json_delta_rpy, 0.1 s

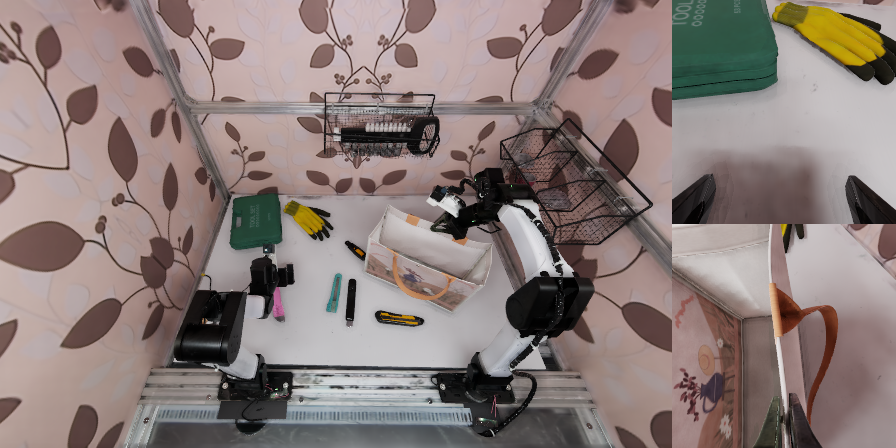R 381 -213 240, 26 59 -77, 86 -50 -9, 4. L 363 291 41, 83 -3 -55, -1 -100 4, 93. Camera -127 76 891, 62 1 -78, 1 -100 -1

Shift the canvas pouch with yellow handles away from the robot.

{"right": {"position": {"x": 4.0, "y": -1.7, "z": 4.9}, "rotation": {"roll": 0.1, "pitch": 0.3, "yaw": -3.8}, "grip": 0.00}}
